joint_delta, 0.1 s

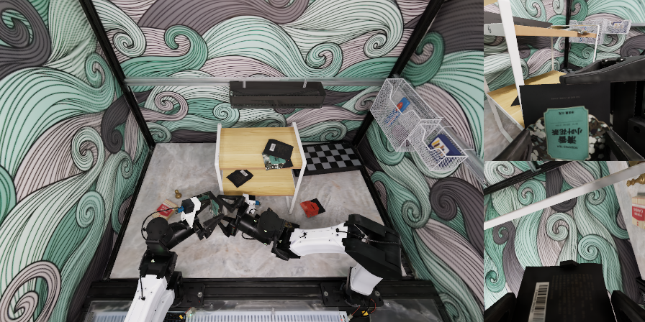R joints 67 100 47 57 6 107, 214 148 241, 49 87 6, -22 19 -96, 93. L joints -4 26 11 15 49 -3, 211 164 238, 61 -79 0, -79 -61 5, 67. Camera -131 74 890, 64 0 -76, 0 -100 0

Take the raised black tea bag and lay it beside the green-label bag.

R487481468516486501501 L518482503475520500496
